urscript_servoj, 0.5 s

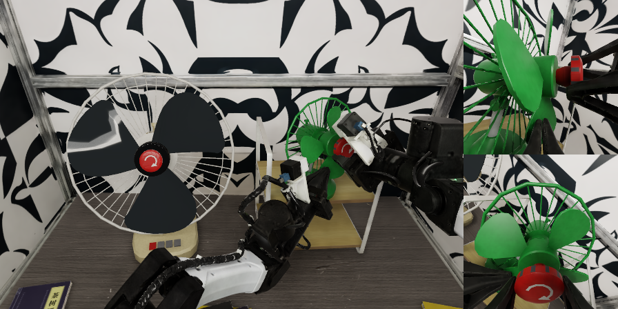R joints 3 87 76 -3 -20 -42, 484 -231 355, 90 37 -22, 42 -68 60, 49. L joints -45 149 117 60 -6 -14, 495 -199 290, 69 -59 43, -71 -66 24, 0. Camera -52 6 671, 85 0 -52, 0 -100 0
servoj([0.0468, 1.5179, 1.3339, -0.0510, -0.3427, -0.7410]) # right
rq_move(117) # right
servoj([-0.7844, 2.6065, 2.0442, 1.0444, -0.1088, -0.2361]) # left
rq_move(255) # left

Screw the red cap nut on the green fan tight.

servoj([0.0486, 1.5210, 1.3333, -0.0410, -0.3368, -0.3890]) # right
rq_move(135) # right
servoj([-0.7795, 2.6089, 2.0373, 1.0417, -0.1303, -0.2372]) # left
